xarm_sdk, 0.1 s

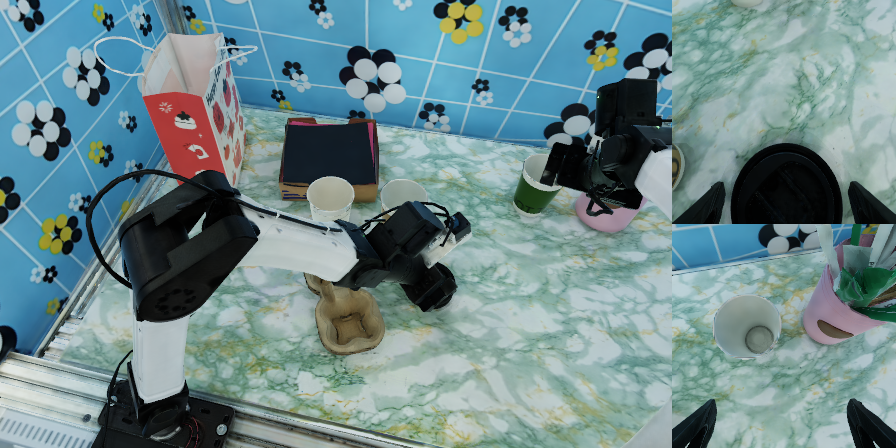R 471 -276 184, 59 -13 -80, -20 -98 2, 94. L 321 -66 59, 46 -53 -71, -76 -66 1, 86. Camera -107 7 728, 59 14 -80, 23 -97 -1
right.set_servo_cartesian([470.6, -275.7, 184.0, 178.6, -37.1, -10.6])
right.set_gripper_position(846)
left.set_servo_cartesian([321.3, -65.9, 58.8, 179.6, -44.4, -48.8])
left.set_gripper_position(777)

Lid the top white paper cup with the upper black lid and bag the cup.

right.set_servo_cartesian([470.8, -275.5, 184.2, 178.7, -37.1, -10.6])
right.set_gripper_position(850)
left.set_servo_cartesian([316.4, -60.1, 48.3, 179.8, -42.8, -48.9])
left.set_gripper_position(768)
